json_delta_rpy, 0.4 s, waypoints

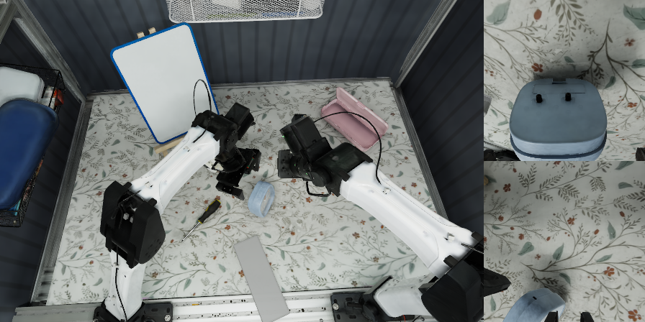R 344 -115 168, 49 15 -86, 2 -99 -16, 13. L 318 -6 112, -18 -35 -92, 87 -49 1, 88. Camera 19 10 836, 45 0 -89, -5 -100 -2

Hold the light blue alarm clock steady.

{"right": {"position": {"x": -1.6, "y": -6.1, "z": 2.5}, "rotation": {"roll": -2.0, "pitch": 0.5, "yaw": -0.6}, "grip": 0.13}, "left": {"position": {"x": -3.2, "y": -4.5, "z": -7.7}, "rotation": {"roll": 0.8, "pitch": 1.3, "yaw": 0.0}}}
